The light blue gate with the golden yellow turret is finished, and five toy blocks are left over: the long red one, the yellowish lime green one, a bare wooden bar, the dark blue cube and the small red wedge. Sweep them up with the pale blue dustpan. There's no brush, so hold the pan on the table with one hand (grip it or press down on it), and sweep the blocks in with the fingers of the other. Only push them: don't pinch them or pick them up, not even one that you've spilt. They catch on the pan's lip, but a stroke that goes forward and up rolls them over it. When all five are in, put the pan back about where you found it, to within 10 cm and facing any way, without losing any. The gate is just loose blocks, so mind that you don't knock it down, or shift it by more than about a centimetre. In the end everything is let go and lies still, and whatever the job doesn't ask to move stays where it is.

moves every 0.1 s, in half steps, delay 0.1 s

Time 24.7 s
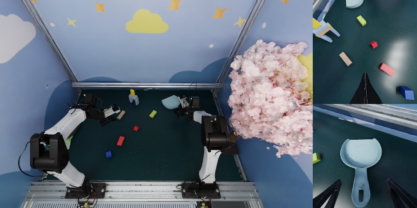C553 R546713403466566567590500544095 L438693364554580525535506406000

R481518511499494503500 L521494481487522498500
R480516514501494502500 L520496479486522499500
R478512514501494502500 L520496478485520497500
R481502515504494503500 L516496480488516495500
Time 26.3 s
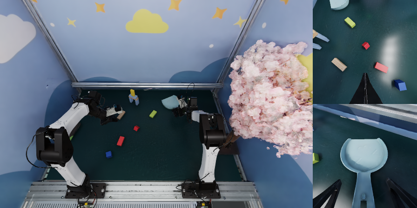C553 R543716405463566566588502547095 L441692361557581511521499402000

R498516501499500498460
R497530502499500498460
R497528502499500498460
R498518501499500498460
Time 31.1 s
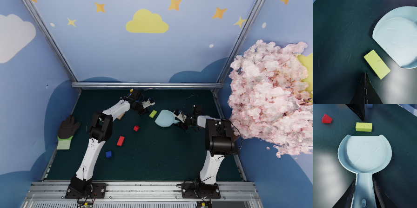C553 R537718374436569533547501588032 L489722399558579521535499406000

R500502496
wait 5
R501504502 L512504493
R501508502499500503490 L524508489
R501508502 L531508482
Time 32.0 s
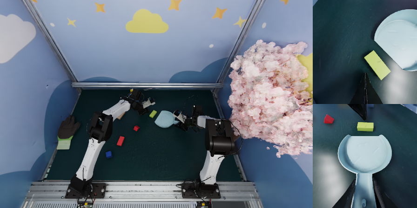C553 R537719373435569532546502589032 L490721399558579521535499406000

R500508500 L533510481
R500506500 L528510480
R500506500 L521512481
R500506500 L520512478
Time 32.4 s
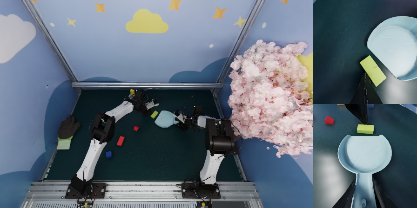C553 R537719373434568532546503589032 L496722396558579521534499406000

R500506500 L522504478
R500504500 L518490483
R500504500 L511474487
R498504501 L517464481
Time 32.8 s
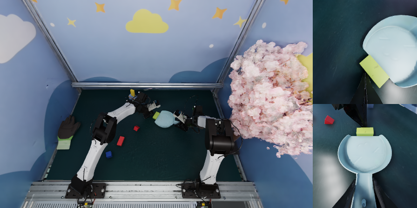C553 R537719373434568533546502589032 L498723395557579522536499407000

R500504500 L524454477
L533448472
L543442467500504496500
L554452461499506494500
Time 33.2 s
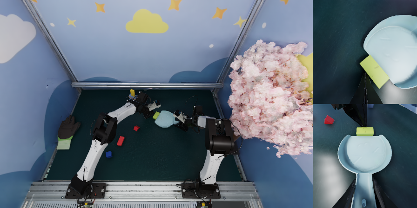C553 R537719373434568533546502589032 L499723395554581523539500408000

L564462455500508491500
L572468448500510491500
L581472441499514489500
R496502500 L579448440498516488500
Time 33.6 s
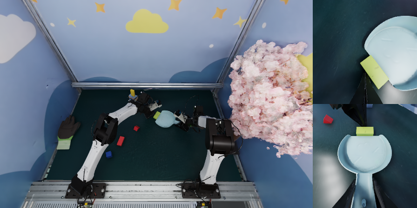C553 R538719373435568533547502588032 L500723395551582527543503410000

R495502498 L578424438497518486500
R492500498 L548422450495524487500
R492498498 L522422465493528488500
R492496498 L487436477492530491500
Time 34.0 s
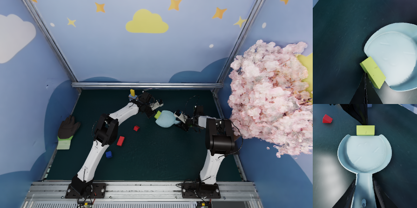C553 R538719374435568534547502588032 L504717394553581527541503409000

R495494498 L470456487493524495500
R492482491504498507490 L437474490493520499500
R486470483507498512490 L413482489493516504500
R478462478510496517490 L411484484496518505500
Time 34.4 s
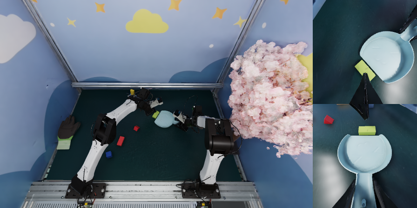C553 R536720373434567533546502589032 L498714394556581519532500405000

R464450469517494530490 L413476464497518504500
R454442466524492542490 L424460451500520500500
R442440466529492548490 L429450439502518499500
R436436472534490548490 L433448441505518497500
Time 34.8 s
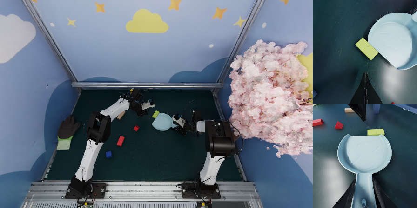C553 R530720364425557533545508589032 L484716389553584512527497404000

R439432481536490544490 L437456446506516494500
R441428485537492537490 L437462448506514494500
R441426489539492533490 L433468446506514494500
R438430484538492531490 L431468442507514496500
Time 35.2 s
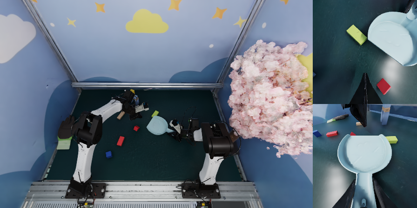C553 R521720356416543534542511590032 L473714380552585509523496403000

R452434492535492526490 L448466453508512493500
R454440491530492520490 L450466452508512493500
R452444488526492513490 L449470446506512494500
R442450475524492510490 L438474434504514495500
